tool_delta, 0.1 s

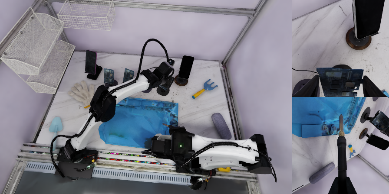R 170 711 236, 20 70 69, -23 -64 73, 11. L 141 763 577, 39 70 60, 83 2 -56, 62. Camera 889, 2 86 50, 100 -3 0

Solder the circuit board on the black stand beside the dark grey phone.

R500500500500500500489 L517499490500498500495
